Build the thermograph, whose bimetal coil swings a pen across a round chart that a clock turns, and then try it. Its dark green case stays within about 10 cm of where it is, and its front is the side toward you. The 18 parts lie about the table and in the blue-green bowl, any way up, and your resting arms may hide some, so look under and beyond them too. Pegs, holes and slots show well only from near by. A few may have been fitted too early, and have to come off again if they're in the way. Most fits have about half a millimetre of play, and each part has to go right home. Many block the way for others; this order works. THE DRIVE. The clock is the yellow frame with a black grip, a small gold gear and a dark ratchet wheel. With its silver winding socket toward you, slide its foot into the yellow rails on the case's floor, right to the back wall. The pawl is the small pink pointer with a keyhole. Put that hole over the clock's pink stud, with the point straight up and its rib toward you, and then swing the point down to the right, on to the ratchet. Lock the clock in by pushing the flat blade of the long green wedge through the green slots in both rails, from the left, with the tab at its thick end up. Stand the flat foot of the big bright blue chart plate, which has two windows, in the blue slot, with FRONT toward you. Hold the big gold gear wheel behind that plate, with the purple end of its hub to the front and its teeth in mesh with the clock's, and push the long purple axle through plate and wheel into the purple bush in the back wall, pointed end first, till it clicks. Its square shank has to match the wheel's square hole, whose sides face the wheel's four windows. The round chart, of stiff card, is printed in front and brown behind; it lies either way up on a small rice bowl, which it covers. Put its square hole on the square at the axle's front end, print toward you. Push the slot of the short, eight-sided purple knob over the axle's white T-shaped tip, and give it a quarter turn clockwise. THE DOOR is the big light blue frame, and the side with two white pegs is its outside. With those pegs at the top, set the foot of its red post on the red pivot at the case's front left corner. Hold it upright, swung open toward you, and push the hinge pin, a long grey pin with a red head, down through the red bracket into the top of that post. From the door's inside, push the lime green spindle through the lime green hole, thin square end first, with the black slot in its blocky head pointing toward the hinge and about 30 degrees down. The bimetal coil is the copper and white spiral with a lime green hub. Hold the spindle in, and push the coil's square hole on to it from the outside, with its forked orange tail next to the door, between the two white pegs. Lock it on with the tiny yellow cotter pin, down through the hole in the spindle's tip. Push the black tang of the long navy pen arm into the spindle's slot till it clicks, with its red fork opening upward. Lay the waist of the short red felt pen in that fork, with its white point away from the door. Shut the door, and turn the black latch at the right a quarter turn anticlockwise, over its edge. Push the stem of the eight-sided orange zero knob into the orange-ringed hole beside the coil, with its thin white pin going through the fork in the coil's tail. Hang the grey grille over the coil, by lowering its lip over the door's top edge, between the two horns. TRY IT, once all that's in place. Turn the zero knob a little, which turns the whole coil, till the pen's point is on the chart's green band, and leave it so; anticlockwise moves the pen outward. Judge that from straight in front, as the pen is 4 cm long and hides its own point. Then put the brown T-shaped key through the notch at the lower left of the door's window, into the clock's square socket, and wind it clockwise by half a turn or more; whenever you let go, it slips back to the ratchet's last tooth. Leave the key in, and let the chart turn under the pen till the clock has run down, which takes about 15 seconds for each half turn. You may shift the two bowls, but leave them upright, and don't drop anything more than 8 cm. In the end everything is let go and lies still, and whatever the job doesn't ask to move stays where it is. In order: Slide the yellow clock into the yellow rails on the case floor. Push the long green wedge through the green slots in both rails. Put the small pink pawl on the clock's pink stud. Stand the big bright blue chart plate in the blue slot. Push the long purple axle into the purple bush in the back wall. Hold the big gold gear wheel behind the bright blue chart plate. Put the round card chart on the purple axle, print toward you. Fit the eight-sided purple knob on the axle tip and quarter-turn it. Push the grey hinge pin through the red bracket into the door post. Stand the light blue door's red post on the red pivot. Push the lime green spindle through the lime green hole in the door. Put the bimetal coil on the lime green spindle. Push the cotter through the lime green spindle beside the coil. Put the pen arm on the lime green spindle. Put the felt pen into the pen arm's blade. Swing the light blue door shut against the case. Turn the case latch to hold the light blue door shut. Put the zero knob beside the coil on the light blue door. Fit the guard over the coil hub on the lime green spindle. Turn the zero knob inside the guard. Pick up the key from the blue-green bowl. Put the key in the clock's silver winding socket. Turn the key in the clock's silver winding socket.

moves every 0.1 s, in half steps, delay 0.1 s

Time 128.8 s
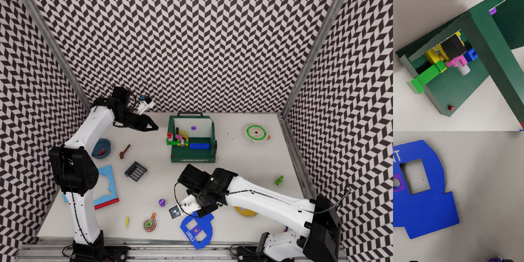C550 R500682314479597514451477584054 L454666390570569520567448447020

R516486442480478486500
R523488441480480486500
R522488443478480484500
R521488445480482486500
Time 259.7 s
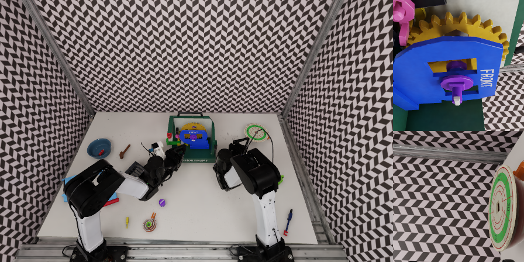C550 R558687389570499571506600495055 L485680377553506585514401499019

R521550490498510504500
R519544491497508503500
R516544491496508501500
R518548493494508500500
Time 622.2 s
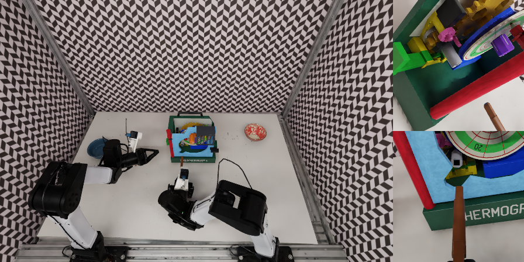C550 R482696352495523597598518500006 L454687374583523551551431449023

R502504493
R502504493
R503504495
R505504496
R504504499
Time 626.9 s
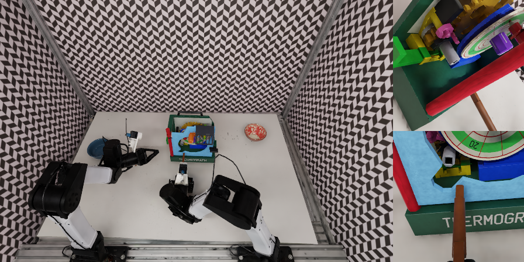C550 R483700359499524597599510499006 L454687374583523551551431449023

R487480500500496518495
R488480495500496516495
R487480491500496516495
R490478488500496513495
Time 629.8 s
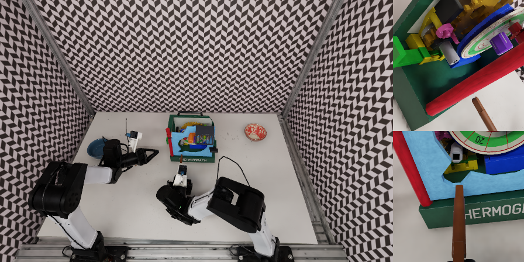C550 R480698356496527596599517499006 L454687374583523551551431449023

R496486520
R493488522
R494490526
R495494528
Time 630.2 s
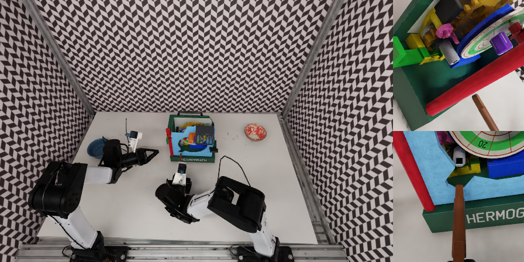C550 R480697357496527596598518498006 L454687374583523551551431449023

R495496528
R493498525
R493500525
R493504525
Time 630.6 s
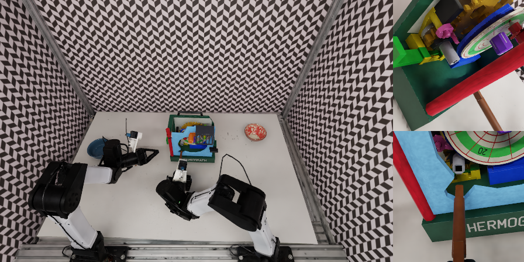C550 R480696360497527596598520498006 L454687374583523551551431449023

R494508524
R494510526
R494512526
R495512525
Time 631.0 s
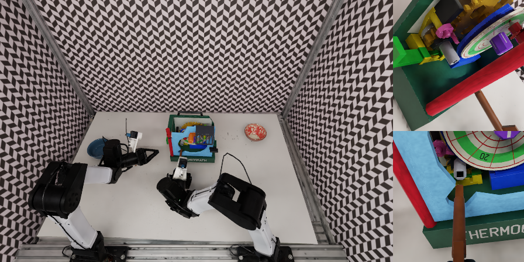C550 R480695362497527596598520498006 L454687374583523551551431449023

R495512525
R494512526
R494512526
R494512526
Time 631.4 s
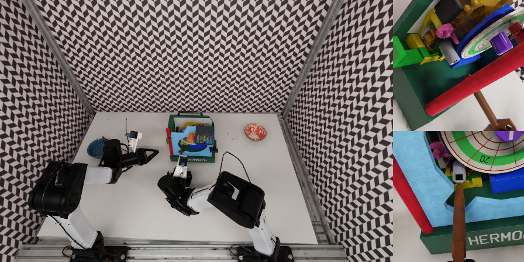C550 R480695364497527596598520498006 L454687374583523551551431449023

R495512525
R495512525
R496512522
R494510518
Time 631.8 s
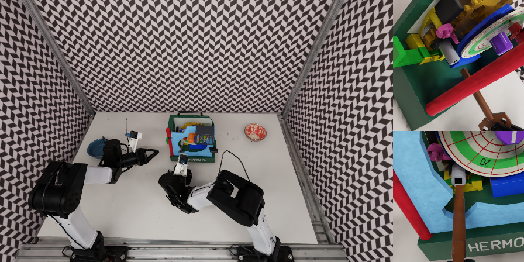C550 R480696367497527596598520498006 L454687374583523551551431449023

R493510514
R494510511
R495510512
R495510512
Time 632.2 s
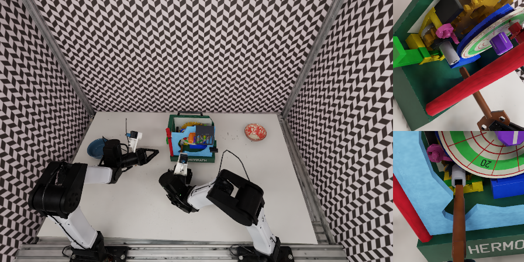C550 R480696367496527596598520498006 L454687374583523551551431449023

R496508511
R497504505
R498502501
hold
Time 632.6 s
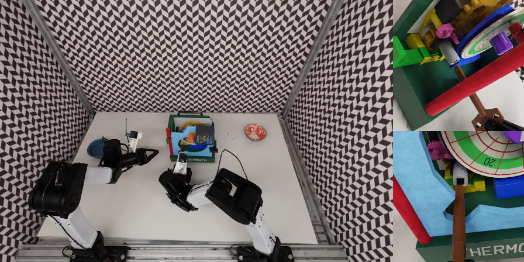C550 R480697368496528596598519499006 L454687374583523551551431449023

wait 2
R501500502
hold
R503498503
R503498503
R504498505
R503496503
R503496503
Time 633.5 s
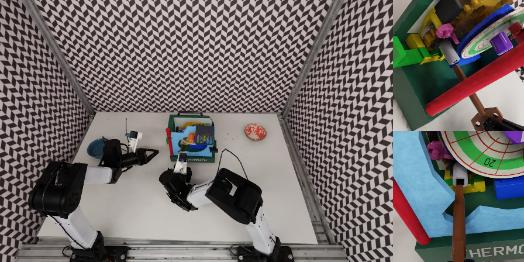C550 R480697369496528596598518499006 L454687374583523551551431449023

R501496502
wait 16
R501496502
R501494502
R501494502
R500494500
R500494500
R500494500
R500496500
hold
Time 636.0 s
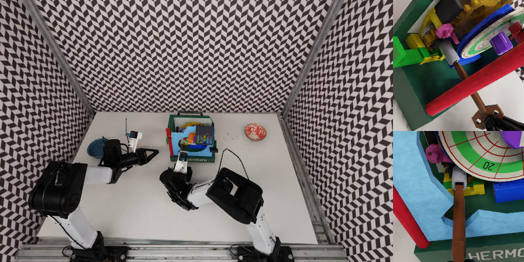C550 R480696369496528596598519499006 L454687374583523551551430449023

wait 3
R500502500
R500502503
R498502504
R500500506
R498500507
R498500507
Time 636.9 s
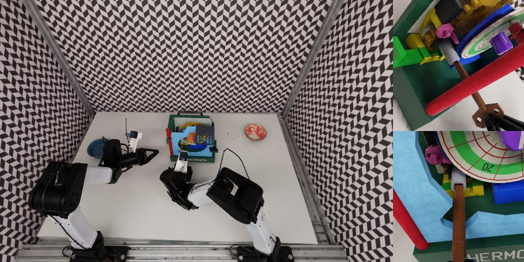C550 R480696370496528596598518499006 L454687374583523551551430449024

R497500508
R497502508
R498502507
R497502505
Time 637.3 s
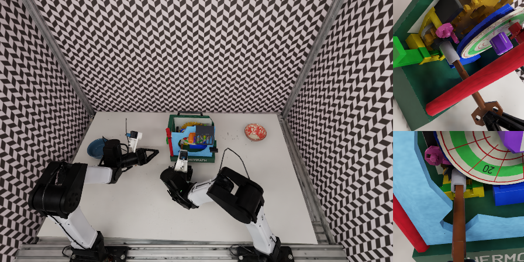C550 R480696370496528596598518499006 L454687374583523551551430449024

R498502504
R498502504
R498502504
R498502504
R498502504
R498502504
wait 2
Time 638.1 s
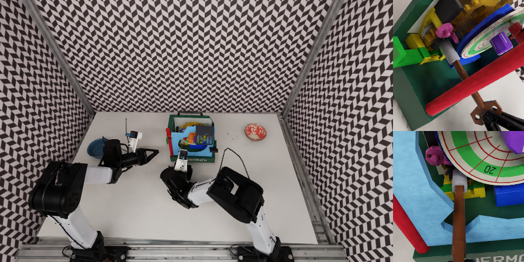C550 R480696371496528596598518499006 L454687374583523551551430449024

hold
hold
hold
hold
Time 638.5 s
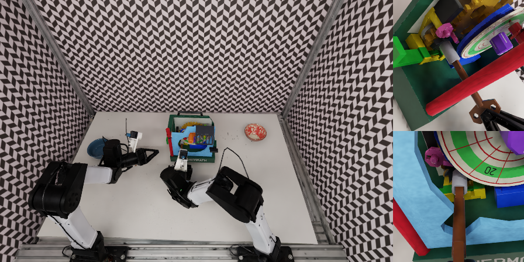C550 R480696371496528596598519499006 L454687374583523551551430449024

R498500501
R498500504
R499500508
R499500511
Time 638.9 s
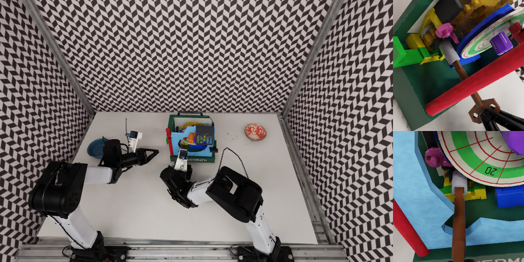C550 R480696372496528596598519499006 L454687374583523551551430449024

R499500511
R498500513
R499500514
R499500514
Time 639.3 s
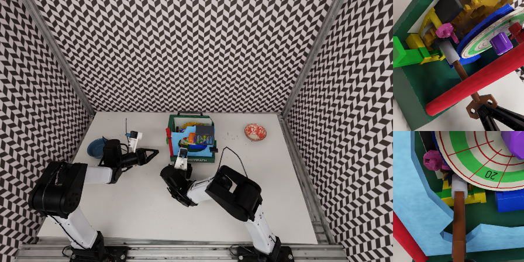C550 R480696374497528596598518498006 L454687374583523551551430449024

R499500508
R498500504
hold
hold
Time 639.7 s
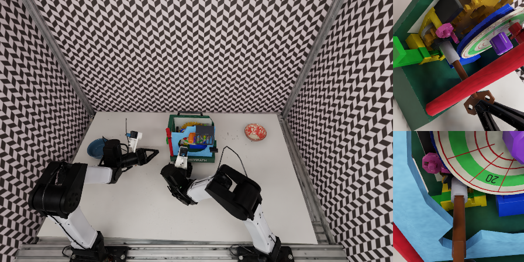C550 R480696375497528596598518498006 L454687374583523551551430449024

R500500503499500517494 L491496502
R500500506499500533494 L480492501
R500500503501500547494 L471488504
R500500503502500557494 L469484503
R501500504501498560494 L473478502
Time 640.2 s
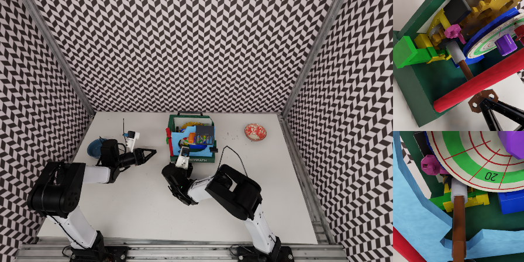C550 R480696375494527596596529498006 L451687375582524552551429451024

R501500504500498558494 L477476501504504502500
R501500504501498550494 L483474499505506503500
R500500503500498543494 L487474498507506502500
R500500503500498540494 L487474498507504502500
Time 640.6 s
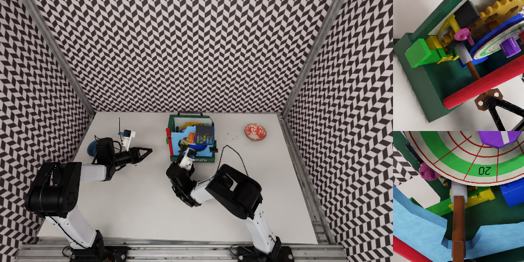C550 R480696375488525596587550498006 L446687375582525551551429452024

R501500504500498540494 L487474498506504500500
R503500503499498538494 L486474499506504500500
R503500503500498545494 L492472499507504502500
R503500503500498552494 L499476498507504502500
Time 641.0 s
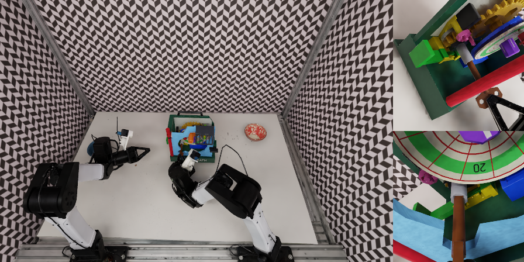C550 R480696375485522596578562498006 L444686376582525551551429452024

R501500504501498560494 L502478496507504502500
R503500503501498562494 L503478497507504502500
R503500503500498564494 L502478499507502502500
R504500505500498564494 L502478499507502502500
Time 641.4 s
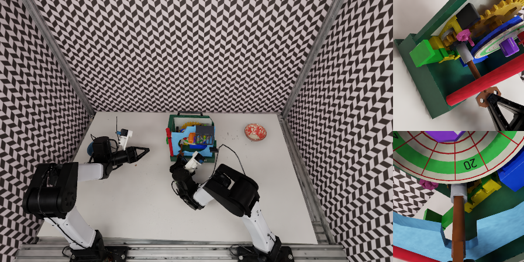C550 R479696375481517597561579498006 L444686375583525551551429452024

R504500505500498564494 L503480500507502502500
R504500505500496564494 L501488502
R504500505498496562494
R504500505498496562494
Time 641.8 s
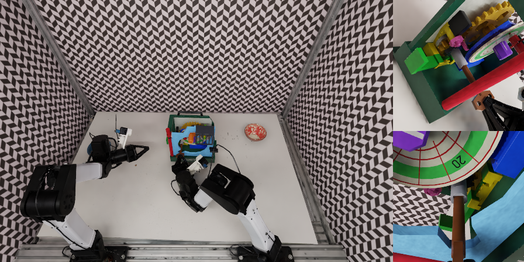C550 R479696375477510597535594498006 L444683376583524551551431449024

R504500505498496547494
R504500505498496528494
R504500505497494515494
R504502505498494510494
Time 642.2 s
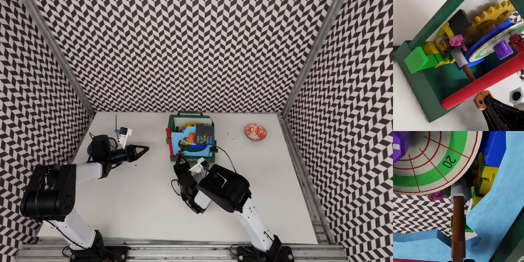C550 R479696375476505597516599498006 L444683375583524551551431449024

R504502505498494507494
R504502505498496507494
R504502505498496504494
R504502505498496504494
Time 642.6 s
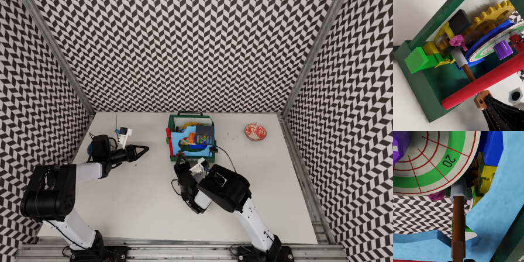C550 R479696375476505597515599498006 L444683375583524551551431449024

R504502505498496504494
R504502505498496504494
R504502505498496504494
R504502505498496504494
R504502505498496504494
R504502505498496504494
R504502505498496504494
R504502505498496504494
R504502505498496504494
R504502505498496504494
R504502505498496504494
R504502505498496504494
R504502505498496504494
R504502505
R504502505
R504502505498496504540
R504502505498496504540
R503504503498496501539
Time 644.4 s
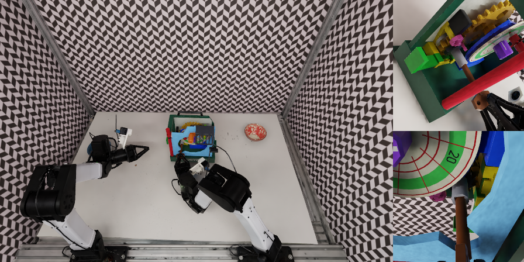C550 R480695376476504597513599499031 L444683375583524551551431449024

R495508494497494500513
R494510490497494497507
R498510491
R502510493
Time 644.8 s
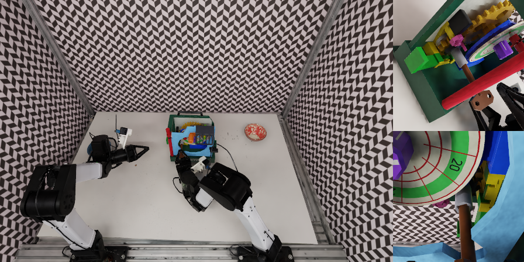C550 R480695377475504597511599499057 L444683375583524551551431449024

R500510494
R502506496
R500504497
R500504497
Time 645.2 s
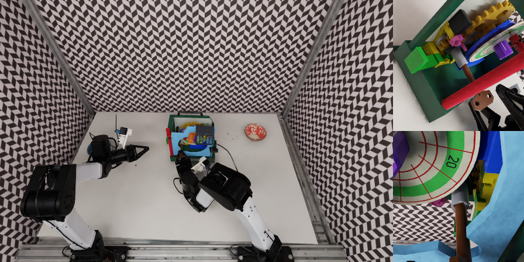C550 R481696376474505597512599498057 L444683375583524551551431449024

hold
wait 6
R499502498502512490500
R499500498505522485500
R498500501509532477500
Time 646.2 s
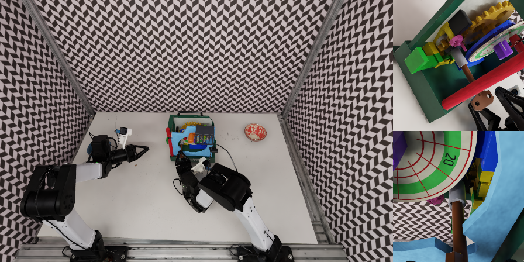C550 R480696375475505597514599498057 L444683375583524551551431449024

R502500506510538475500
R511504509509542471500
R515504508509544471500
R517502507511534433500
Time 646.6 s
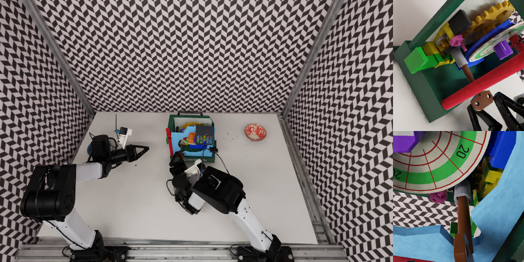C550 R478696375489502599525597501058 L444683375583524551551431449024

R518502506508524396500
R518498506504516367500
R512494505503512354500
R508494506502508347500
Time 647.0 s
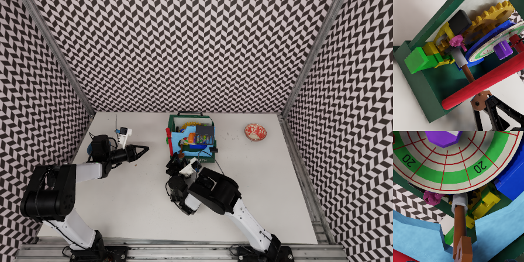C550 R479697375499501600567574500058 L444683375583524551551431449024

R505494506501506343500
R502496506501506343500
R502496506501506343500
R502496506501506343500
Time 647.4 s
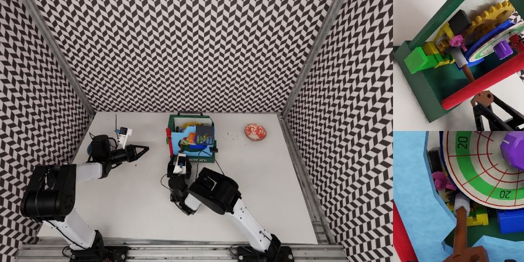C550 R480697375500500600600506500058 L444683375583524551551431449024

R502496506501506343500
R502494506501506343500
R502494506501506343500
R502496506501506343500
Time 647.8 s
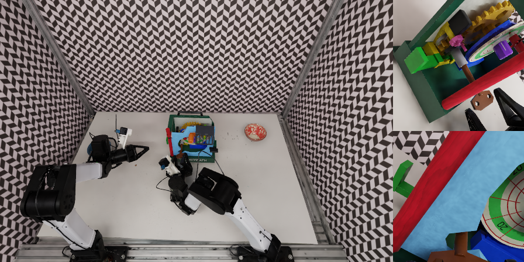C550 R480697375500500600575433501058 L444683375583524551551431449024

R502496506501506343500
R502494506500504344500
R502494506500504344500
R502494506502504390500
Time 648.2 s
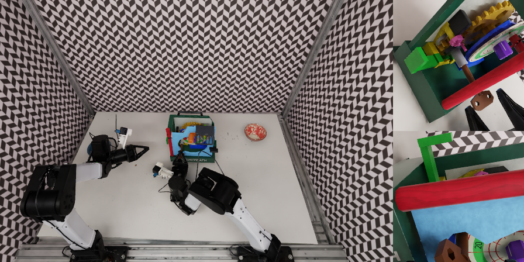C550 R480697375499501600506400501058 L444683375583524551551431449024

R502494506502504432500
R502492506502504469500
R502492506504504489500
R502492506
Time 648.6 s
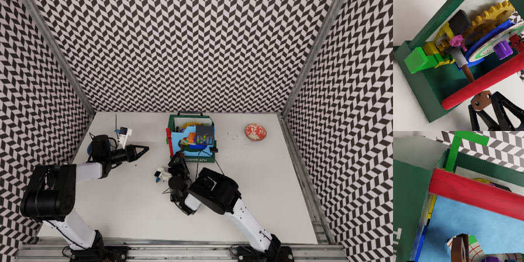C550 R480697375499501600467405501058 L444683375583524551551431449024

R502492506
R502494506502504506500
R501496504502504506500
R503498503
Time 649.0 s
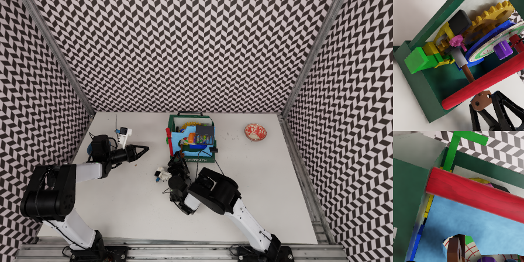C550 R480696375500500600466406500058 L444683375583524551551431449024

hold
hold
hold
hold
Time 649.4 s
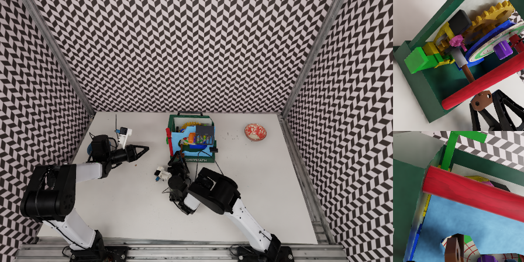C550 R480696376501499600467406500058 L444683375583524551551431449024

R500500500498500501460
R498500501498498501460
R500500500500500500462
R500500500500500500481
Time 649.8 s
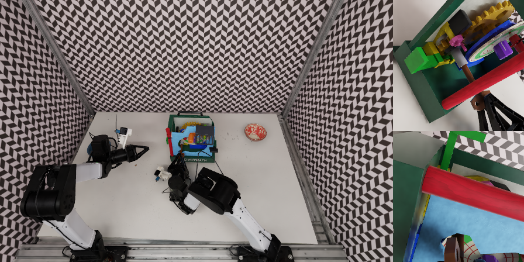C550 R480696376502499600468405500012 L444683375583524551551431449024

R497500500500498500494
R498500501500498500495
R498500501500498500495
R497500500500498545495
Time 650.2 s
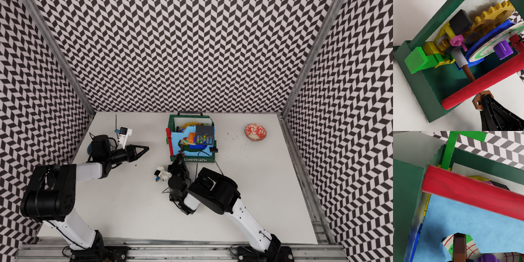C550 R480696376502499600468405500006 L444683375583524551551431449024

R499500498502498591495
R499500498502498628495
R500500500504498648495
R500500500504498658495
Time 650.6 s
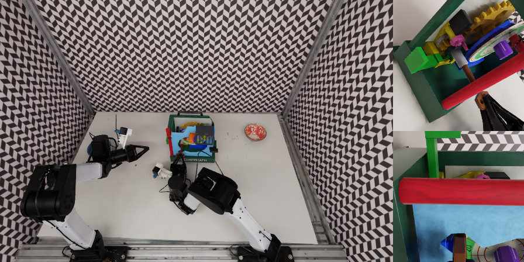C550 R480696376502499600507400499006 L444683375583524551551431449024

R500500500504498663495
R498500501504496666495
R498500501503496669495
R498500501503496669495
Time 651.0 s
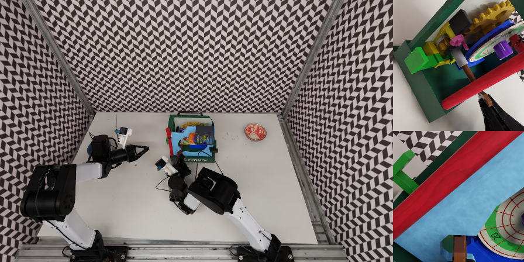C550 R480697376502499600574433498006 L444683375583524551551431449024

R500500500503498669494
R499500498503498669494
R499500498502496667494
R500500500504496666494
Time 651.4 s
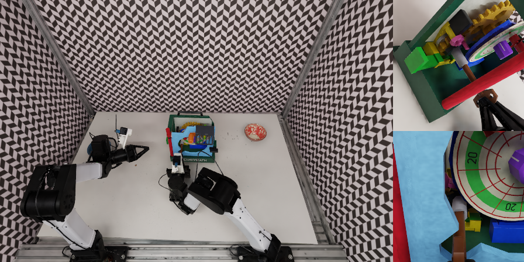C550 R480696376502499600600507498006 L444683375583524551551431449024

R500500500504498666494
R500500500504496666494
R500500500504496666494
R500500500504496666494
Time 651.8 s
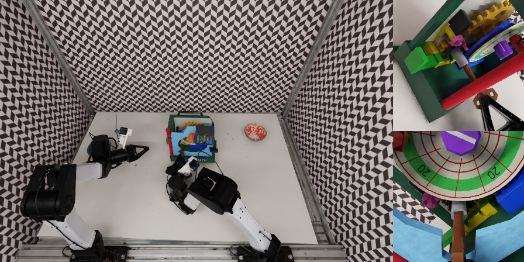C550 R480696376503499600565576499006 L444683375583524551551431449024

R497500500504496666494
R497500500503498622494
R497500500502498575494
R498500501500498537494
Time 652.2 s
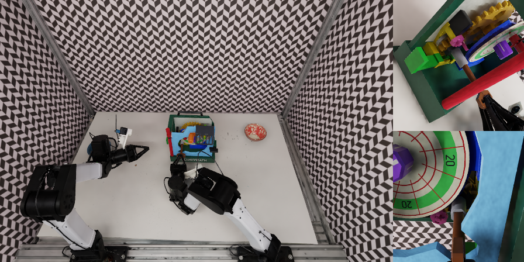C550 R480696376503500600500600500006 L444683375583524551551431449024

R498500501500498518494
R498500501499498508494
hold
hold
